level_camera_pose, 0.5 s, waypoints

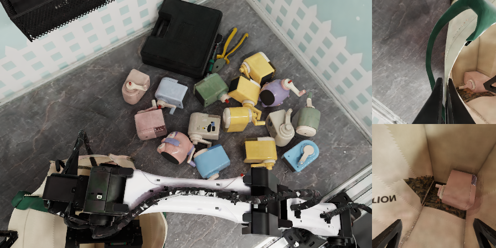R -169 673 -34, -20 79 -58, 96 27 4, 94. L -340 623 -4, 31 87 38, 94 -34 2, 3. Camera 820, 0 94 35, 100 0 0
R458668242480579442596527504094 L415656249531587538594466502003

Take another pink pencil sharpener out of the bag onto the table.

R460674239489570430599516501095 L415656249531587538594466501000
